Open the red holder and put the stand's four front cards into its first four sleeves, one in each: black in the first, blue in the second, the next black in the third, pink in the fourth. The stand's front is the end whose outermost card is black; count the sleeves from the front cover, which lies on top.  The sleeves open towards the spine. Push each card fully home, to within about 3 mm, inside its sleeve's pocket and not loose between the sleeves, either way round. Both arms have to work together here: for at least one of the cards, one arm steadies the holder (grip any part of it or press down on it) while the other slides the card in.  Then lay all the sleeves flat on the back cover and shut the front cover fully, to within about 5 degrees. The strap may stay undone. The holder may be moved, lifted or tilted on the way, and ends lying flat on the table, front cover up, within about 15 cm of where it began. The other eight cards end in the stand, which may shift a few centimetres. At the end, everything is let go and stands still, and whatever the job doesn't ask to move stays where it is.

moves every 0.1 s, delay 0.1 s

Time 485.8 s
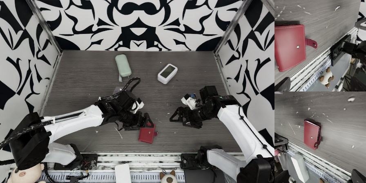C559 R550678314439579499579561498091 L512679309570570485569429489087

L490474506502499497500
L492473507502500497500
L494473506503500496500
L494475506503500496500
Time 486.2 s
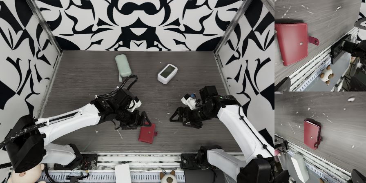C559 R550678314439579499579561498091 L509676310569571485570430490087

L494476505502500496500
L494475505502500496500
L496476506503500496500
L498478505503500496500
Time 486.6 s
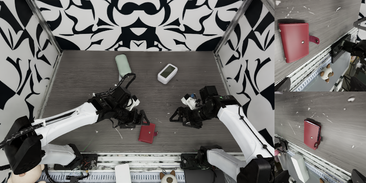C559 R550678314439579499579561498091 L507675310568571485571430491087

L500480504503500495500
L500481504503500495500
L501481504503500495500
L501481504503500495500
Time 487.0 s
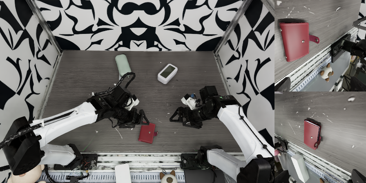C559 R550678314439579499579561498091 L506674310568571485571430490087

L501483504502500496500
L501489503502500497500
L500496501
hold
